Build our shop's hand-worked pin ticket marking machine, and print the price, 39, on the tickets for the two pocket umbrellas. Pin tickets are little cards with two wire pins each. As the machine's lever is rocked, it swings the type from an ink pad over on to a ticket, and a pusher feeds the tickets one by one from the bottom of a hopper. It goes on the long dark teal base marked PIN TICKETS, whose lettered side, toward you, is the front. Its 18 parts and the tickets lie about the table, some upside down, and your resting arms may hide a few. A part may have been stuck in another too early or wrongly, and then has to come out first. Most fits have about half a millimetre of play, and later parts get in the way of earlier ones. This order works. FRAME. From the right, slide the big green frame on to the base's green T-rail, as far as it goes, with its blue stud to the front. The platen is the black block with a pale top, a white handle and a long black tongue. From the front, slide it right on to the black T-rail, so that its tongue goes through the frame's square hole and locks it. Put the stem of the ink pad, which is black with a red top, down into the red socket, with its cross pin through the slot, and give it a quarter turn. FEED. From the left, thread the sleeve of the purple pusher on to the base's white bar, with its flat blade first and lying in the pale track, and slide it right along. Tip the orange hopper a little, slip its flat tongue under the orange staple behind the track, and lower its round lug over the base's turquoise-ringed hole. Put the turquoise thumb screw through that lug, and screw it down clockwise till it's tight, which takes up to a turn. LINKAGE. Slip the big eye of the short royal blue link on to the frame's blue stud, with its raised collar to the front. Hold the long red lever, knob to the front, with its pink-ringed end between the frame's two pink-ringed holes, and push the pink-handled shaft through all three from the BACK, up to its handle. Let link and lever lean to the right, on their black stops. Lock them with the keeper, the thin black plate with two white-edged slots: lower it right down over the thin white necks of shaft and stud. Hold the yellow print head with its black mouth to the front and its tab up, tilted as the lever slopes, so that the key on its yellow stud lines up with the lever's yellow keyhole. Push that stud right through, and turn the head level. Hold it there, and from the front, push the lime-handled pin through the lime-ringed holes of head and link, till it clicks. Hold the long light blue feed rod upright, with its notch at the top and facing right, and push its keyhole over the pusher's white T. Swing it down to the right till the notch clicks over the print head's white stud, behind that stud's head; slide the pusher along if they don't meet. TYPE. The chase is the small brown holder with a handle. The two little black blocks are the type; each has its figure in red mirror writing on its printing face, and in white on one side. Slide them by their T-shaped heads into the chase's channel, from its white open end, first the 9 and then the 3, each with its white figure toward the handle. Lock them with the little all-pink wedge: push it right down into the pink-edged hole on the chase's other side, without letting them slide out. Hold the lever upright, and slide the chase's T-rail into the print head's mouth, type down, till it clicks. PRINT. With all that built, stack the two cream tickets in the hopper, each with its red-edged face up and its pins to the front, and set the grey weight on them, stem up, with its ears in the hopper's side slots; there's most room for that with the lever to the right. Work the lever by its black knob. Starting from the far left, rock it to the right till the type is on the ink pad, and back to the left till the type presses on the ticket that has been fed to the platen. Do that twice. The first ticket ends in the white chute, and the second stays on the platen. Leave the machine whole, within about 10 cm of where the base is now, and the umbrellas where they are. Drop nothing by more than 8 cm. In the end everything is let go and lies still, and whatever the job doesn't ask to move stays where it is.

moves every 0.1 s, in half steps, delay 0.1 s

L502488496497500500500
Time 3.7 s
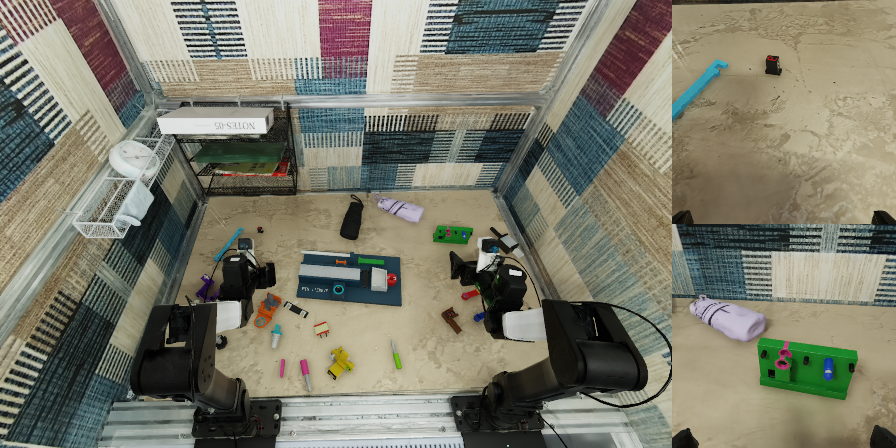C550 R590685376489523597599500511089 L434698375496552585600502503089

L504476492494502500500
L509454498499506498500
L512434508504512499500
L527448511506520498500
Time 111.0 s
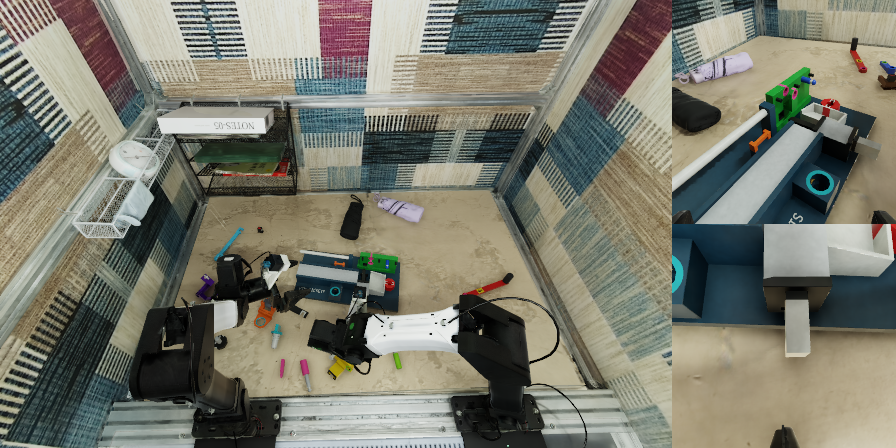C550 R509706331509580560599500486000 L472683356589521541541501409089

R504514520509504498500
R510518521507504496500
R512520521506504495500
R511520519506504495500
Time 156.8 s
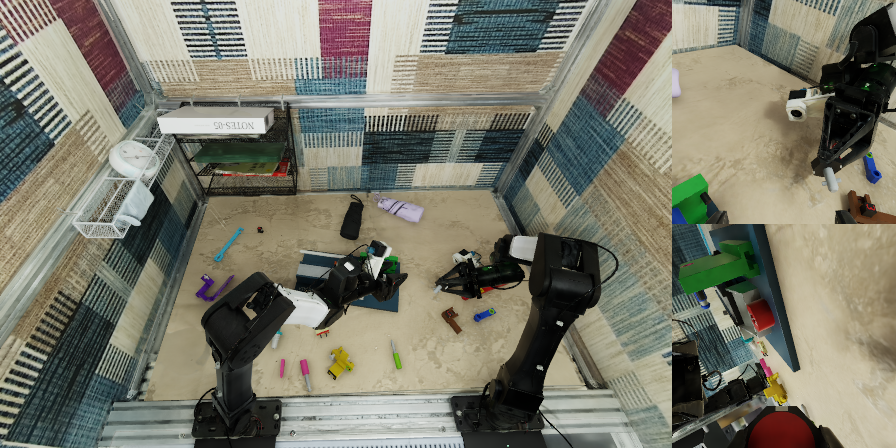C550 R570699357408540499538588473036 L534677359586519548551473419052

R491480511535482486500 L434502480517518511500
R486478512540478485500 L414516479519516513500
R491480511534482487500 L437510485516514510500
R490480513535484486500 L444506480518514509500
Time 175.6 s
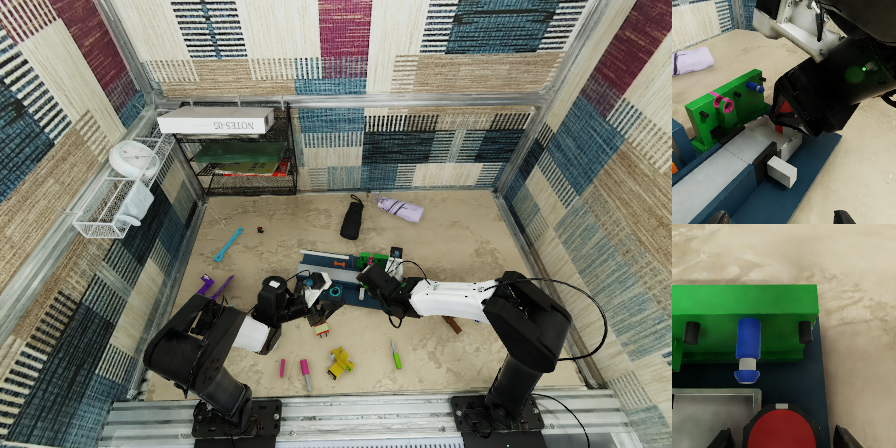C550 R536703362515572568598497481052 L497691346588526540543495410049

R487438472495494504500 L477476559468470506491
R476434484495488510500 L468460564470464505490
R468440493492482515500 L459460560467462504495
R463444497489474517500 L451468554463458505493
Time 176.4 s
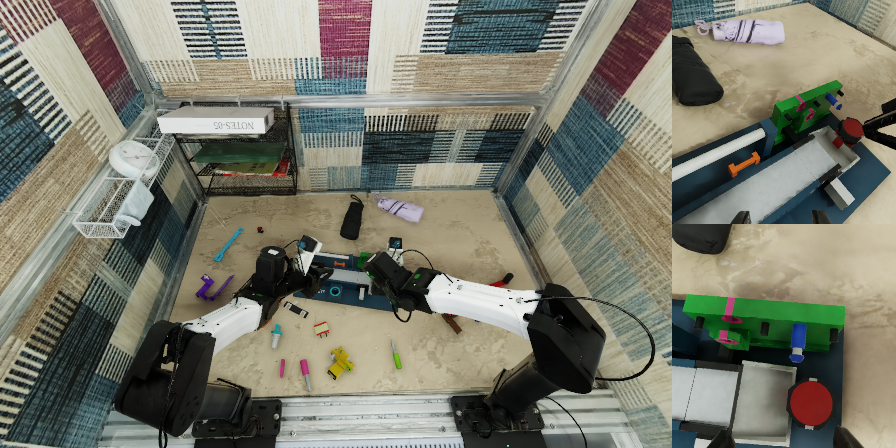C550 R529687360493576565599510499052 L488680362570543557570474433028

R445398494498446528500 L436508541463452505500
R455424491498456520500 L451504531474464504500
R460422490503456519500 L451502531477464504500
R461418485506454519500 L446508532475462505500
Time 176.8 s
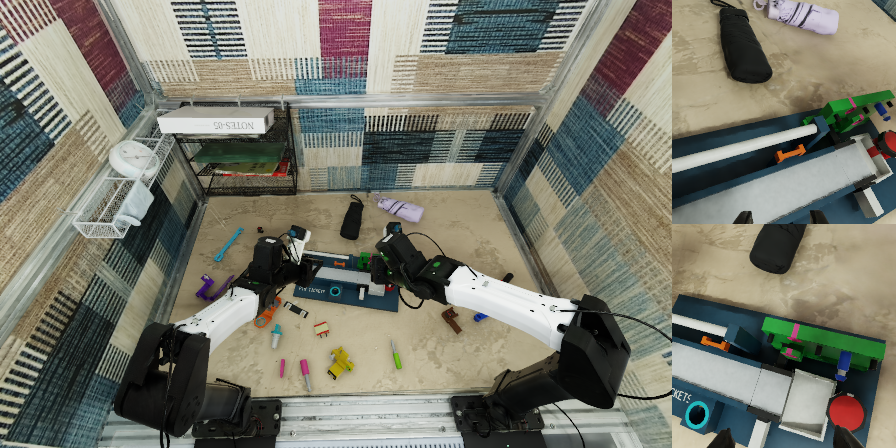C550 R524676360473574562596521517052 L481682367558553562581467452028

R468424487507460518500 L454506529480466504500
R468406487512458521500 L449504530478464505500
R467396483515456524500 L444506527475462505500
R470410486514462520500 L450502524481466506500
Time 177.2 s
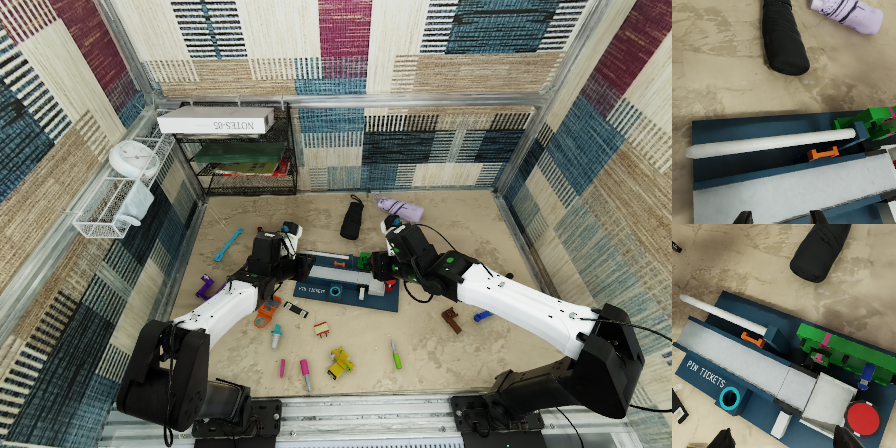C550 R522667359459570558591527532052 L474683370547562563588465469028

R473398484517460520500 L444502524481464506500
R475392479520458520500 L439506520478460505500
R480410480517464517500 L447502518483466504500
R483406477518466519500 L440500516481462506500
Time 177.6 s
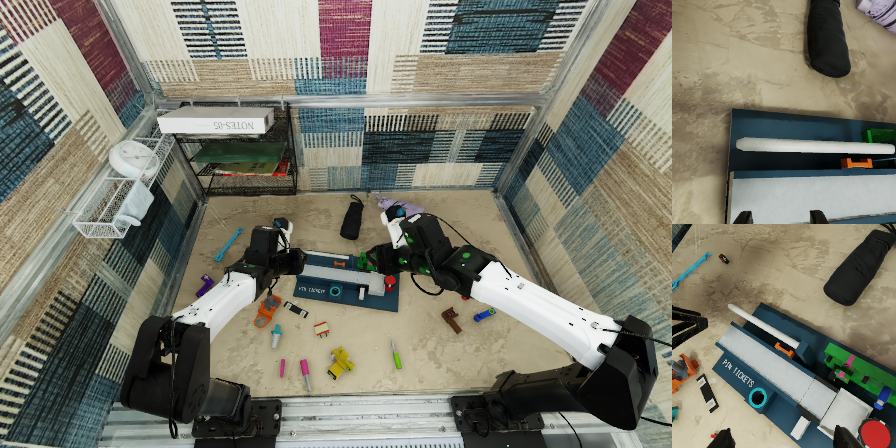C550 R520656358446563556584531546052 L467684373535569564593465487028

R484408475520466517500 L434502514478458508500
R485410476520468517500 L424500515477452509500
R489412478521470516500 L415500511475448511500
R490424479517476514500 L412500501473446512500
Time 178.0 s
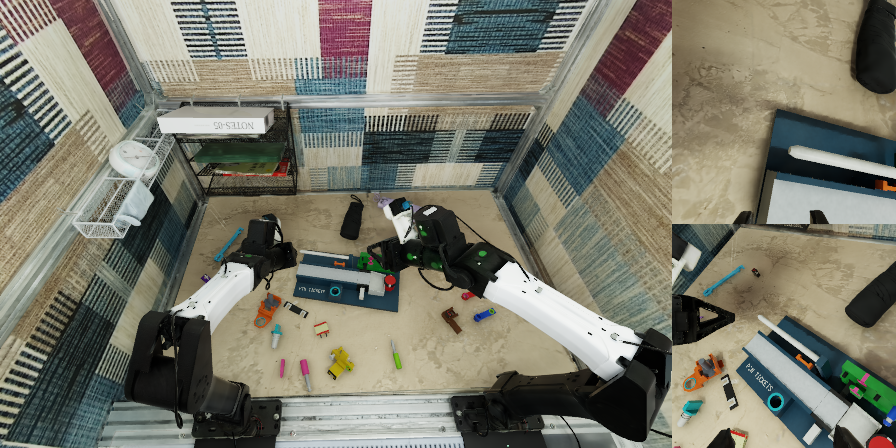C550 R520648356437556554577532556052 L459685375522576562594467507028

R490436482515480511500 L411500497475444513500
R490448485511484509500 L409498491473444515500
R491456489509486508500 L409498485475444516500
R492460491509488508500 L405492481475444516500
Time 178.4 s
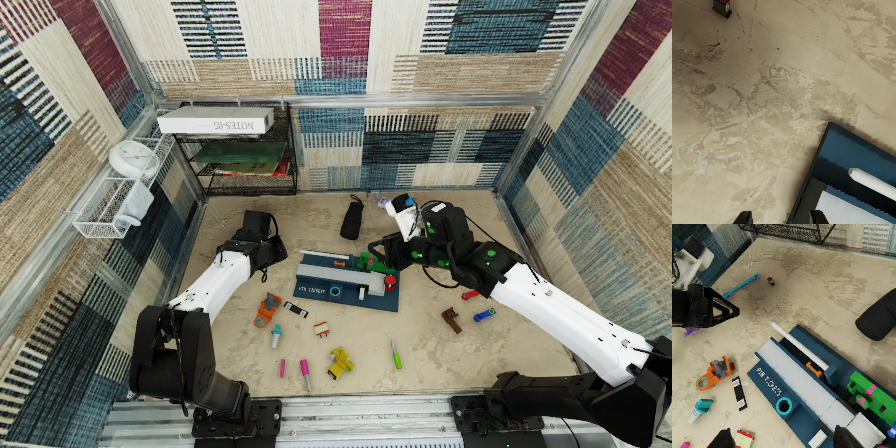C550 R519645355434554553574531560052 L448684376503583556591474534028

R492462491509488508500 L406490475476444518500
R492462491509490508500 L405486471477444519500
R492462491509490508500 L405482468478444521500
R495464494508492506500 L405488465480444522500
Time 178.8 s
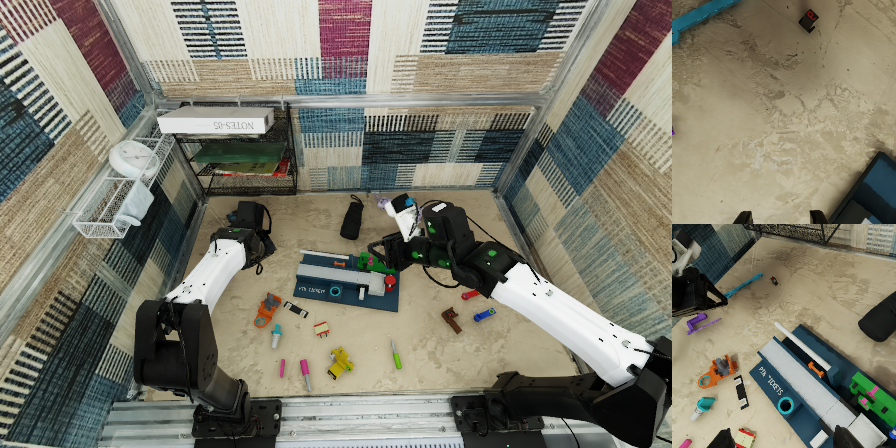C550 R519644354433553552572531562052 L437682374485588546581484557028

R496472495505494506500 L404492464481444524500
R497486500 L404504461482444525500
R499498498 L405512459484446527500
L415520459485452526500
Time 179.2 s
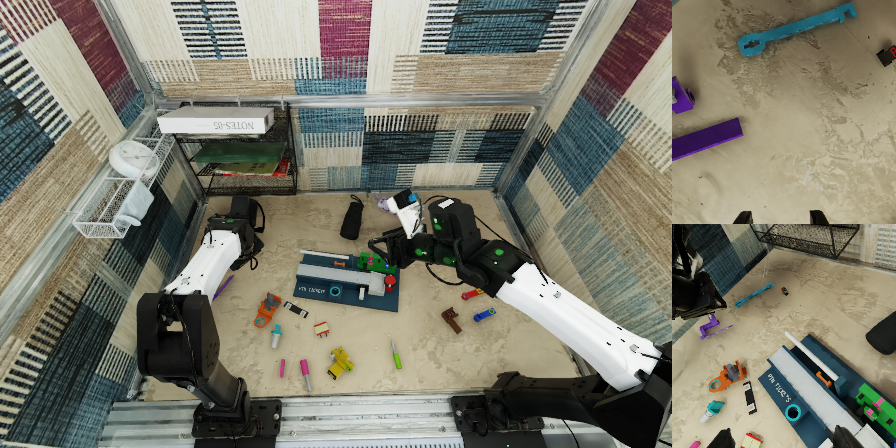C550 R519639353430549551569532565052 L425683370467589533565496576028

R498504501 L428522461488460523500
R500504503 L440520467491468521500
R500504503 L453518469491476518500
R500504503 L459520470490480516500
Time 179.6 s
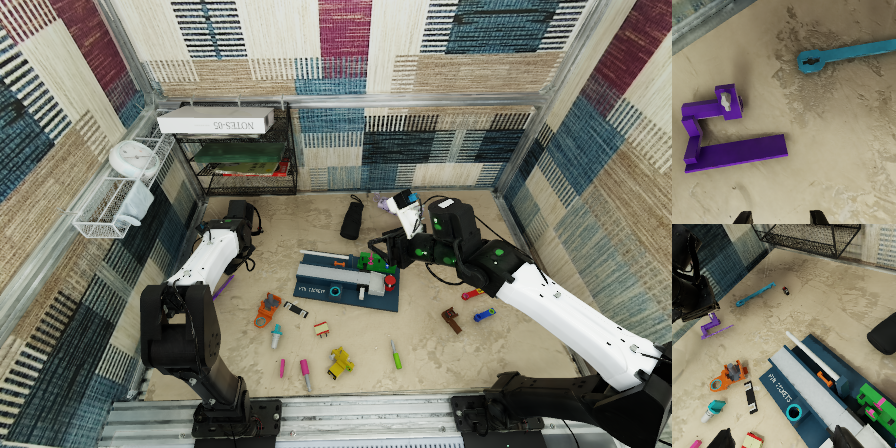C550 R519639353430549551569532565052 L418686367457587525553502585028

R500504503 L464518473490482513500
L465516474490484513500
L467516473492486512500
L470514473492486512500
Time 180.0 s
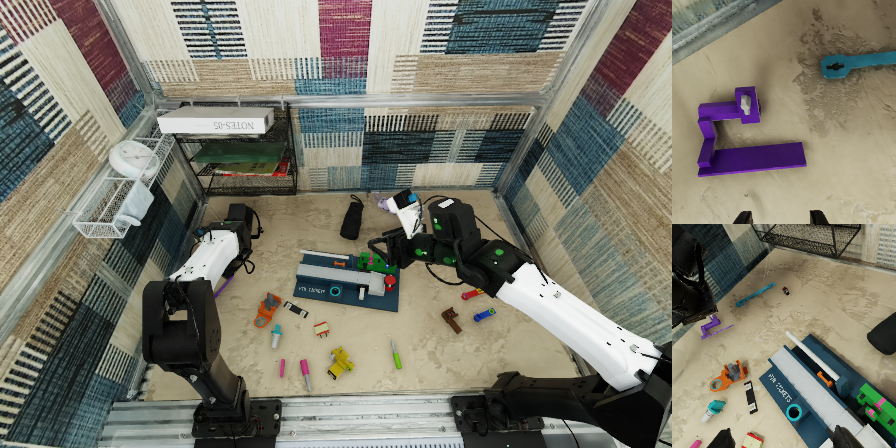C550 R519639353430549551569532565052 L416689365454586520549506587028

L471514475492488512500
L471512478492488512500
L471512478492488512500
L475508479493490511500
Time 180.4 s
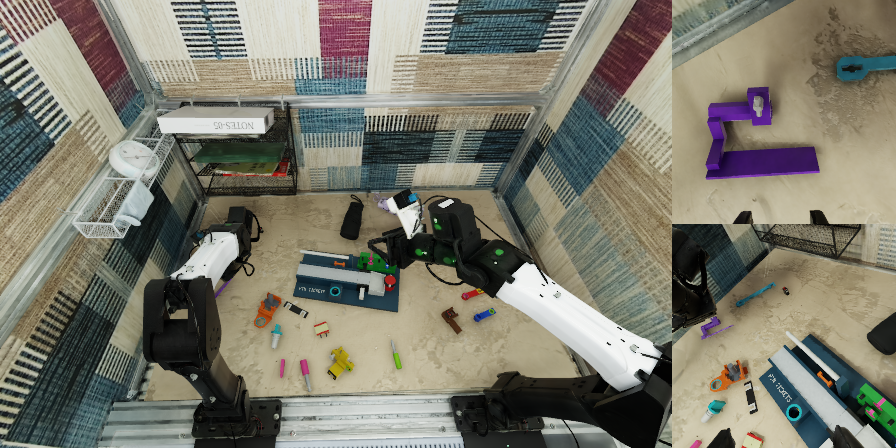C550 R519639353430549551569532565052 L414691364452586518546508589028

L477504482495492510500
L481502484494494508500
L481500484494494508500
L481500484494494508500
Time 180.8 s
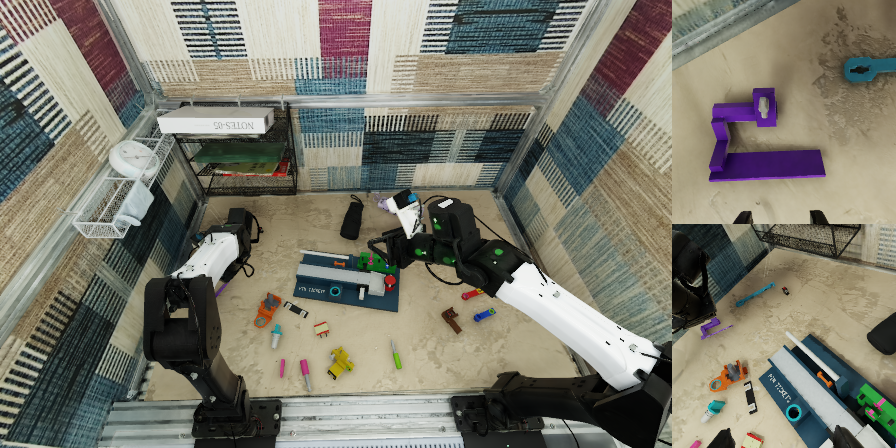C550 R518640353430549551569532565052 L413691363451585517545508589028

L484500484494494508500
L490502488494496505500
L494502490
L498502494
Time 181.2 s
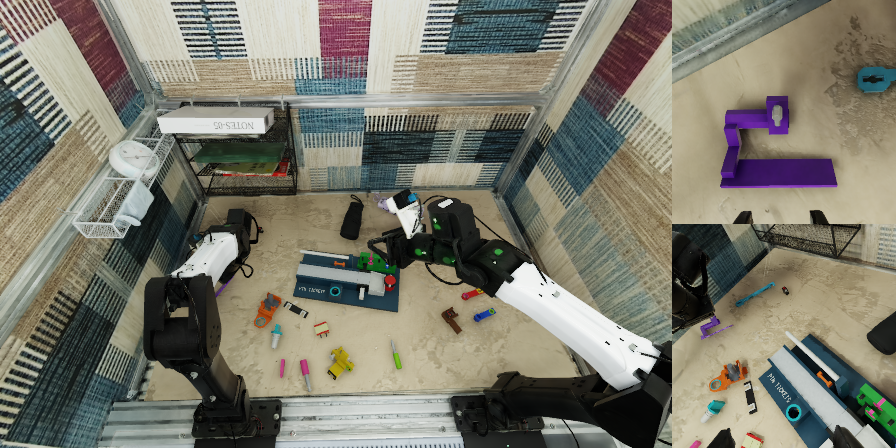C550 R518640353430549551569532565052 L411691362447584514542511590028

hold
hold
hold
L486510514502502499500
L471520527504504499500
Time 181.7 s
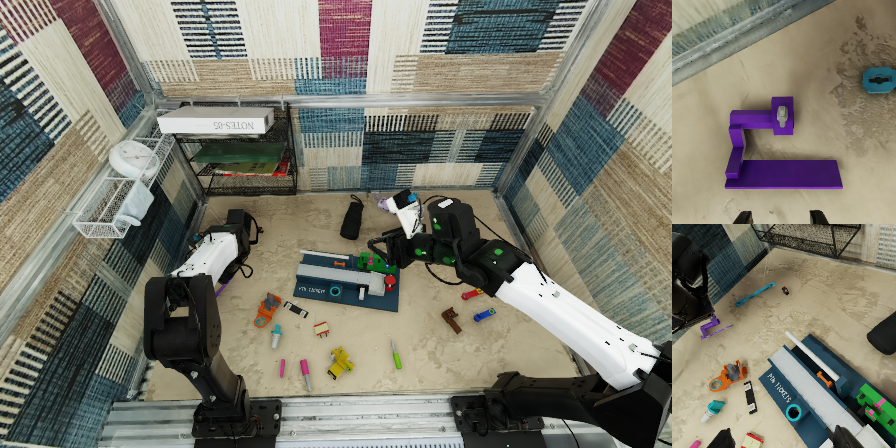C550 R518640353430549551569532565052 L411691362447584513542512590028

L451534531
L443542535503504497500
L464532528505506496500
L475526529506508495500
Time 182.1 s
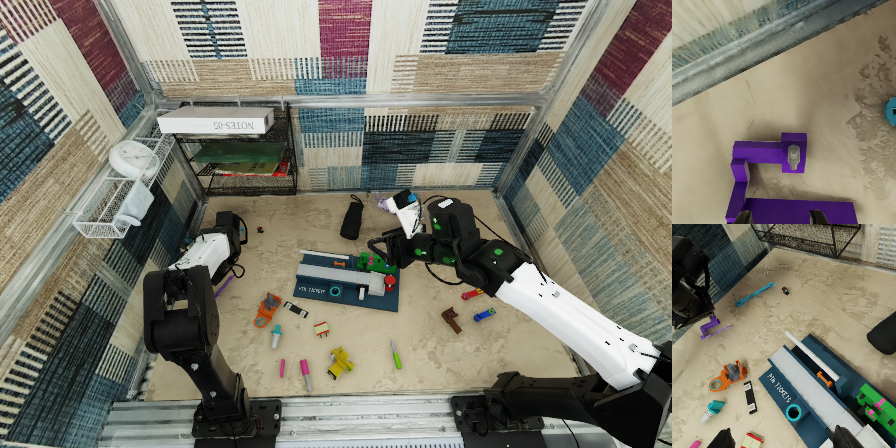C550 R518640353430549551569532565052 L401697363446583509538514591028

L480522530508510494500
L479526531508508494500
L479534525506506495500
L492528522505508496500
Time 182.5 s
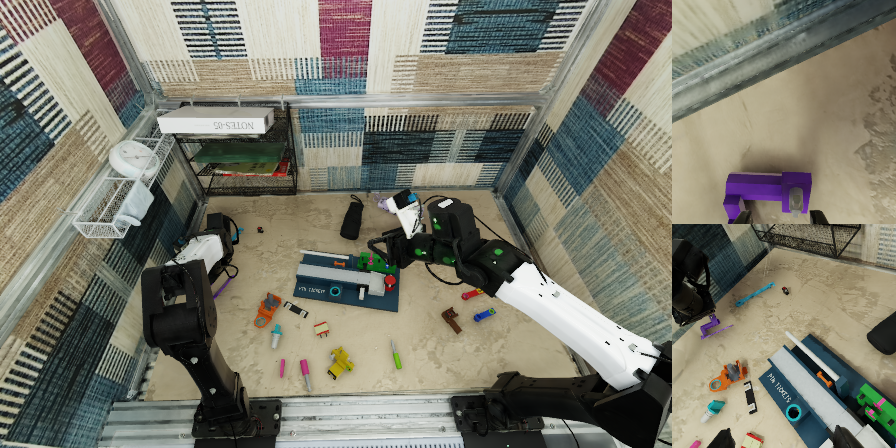C550 R518640353430549551569532565052 L396701365446584511538513592028

L500524518505508496500
L500520518506508495500
L500522516506506495500
L499524514503506495500
